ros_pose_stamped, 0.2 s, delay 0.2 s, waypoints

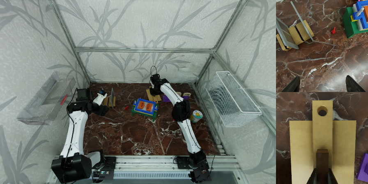R 537 -91 76, 35 6 -93, 18 -98 0, 16. L 288 294 232, 52 -25 -82, -44 -90 0, 72. Camera -115 62 886, 64 -1 -77, 0 -100 1
right_pose: {position: {x: 0.5370, y: -0.0913, z: 0.0755}, orientation: {x: -0.979, y: -0.090, z: -0.180, w: 0.016}}
right_gripper: {position: 0.0159}
left_pose: {position: {x: 0.2884, y: 0.2942, z: 0.2324}, orientation: {x: 0.929, y: -0.217, z: 0.293, w: 0.067}}
left_gripper: {position: 0.0721}

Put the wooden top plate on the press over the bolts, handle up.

right_pose: {position: {x: 0.5677, y: -0.0727, z: 0.1297}, orientation: {x: -0.962, y: -0.104, z: -0.249, w: 0.036}}
right_gripper: {position: 0.0000}
left_pose: {position: {x: 0.2886, y: 0.2944, z: 0.2324}, orientation: {x: 0.928, y: -0.217, z: 0.295, w: 0.067}}
left_gripper: {position: 0.0717}
